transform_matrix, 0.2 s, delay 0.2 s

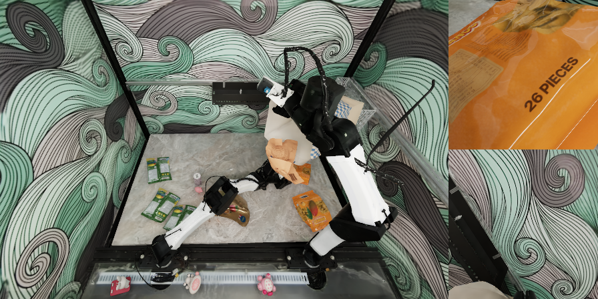R 362 -116 592, 98 19 -3, 12 -47 87, 3. L 390 -299 13, 24 -87 -43, -96 -28 2, 47. Camera -153 60 887, 65 0 -76, 0 -100 0
right matrix: -0.155 0.117 0.981 0.362 0.860 -0.472 0.193 -0.116 0.486 0.874 -0.027 0.592; gripper: 0.003
left matrix: 0.137 -0.960 0.243 0.390 -0.403 -0.278 -0.872 -0.299 0.905 0.022 -0.426 0.013; gripper: 0.047

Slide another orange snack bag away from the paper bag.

right gripper: 0.000
left matrix: 0.125 -0.955 0.268 0.391 -0.387 -0.296 -0.873 -0.304 0.913 0.006 -0.407 0.017; gripper: 0.048
